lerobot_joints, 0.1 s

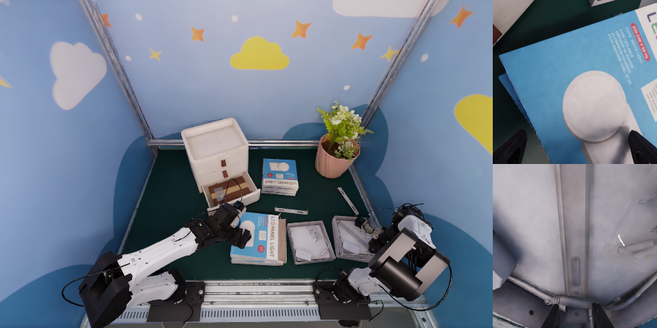R joints -49 81 49 -58 0 -87, 143 -467 62, 0 1 -100, 62 -78 0, 29. L joints -47 66 39 -27 5 -21, 192 76 111, 33 -48 -81, -53 -81 26, 92. Camera -127 59 897, 65 -1 -76, 0 -100 1
{"right_j1.pos": -48.6, "right_j2.pos": 81.3, "right_j3.pos": 49.5, "right_j4.pos": -58.4, "right_j5.pos": 0.4, "right_j6.pos": -87.5, "right_grip.pos": 31, "left_j1.pos": -47.0, "left_j2.pos": 66.1, "left_j3.pos": 39.5, "left_j4.pos": -27.3, "left_j5.pos": 5.4, "left_j6.pos": -20.5, "left_grip.pos": 99}

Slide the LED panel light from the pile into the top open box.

{"right_j1.pos": -48.4, "right_j2.pos": 80.7, "right_j3.pos": 52.0, "right_j4.pos": -62.3, "right_j5.pos": 0.7, "right_j6.pos": -86.7, "right_grip.pos": 31, "left_j1.pos": -47.0, "left_j2.pos": 67.2, "left_j3.pos": 37.8, "left_j4.pos": -30.4, "left_j5.pos": 4.1, "left_j6.pos": -20.0, "left_grip.pos": 100}
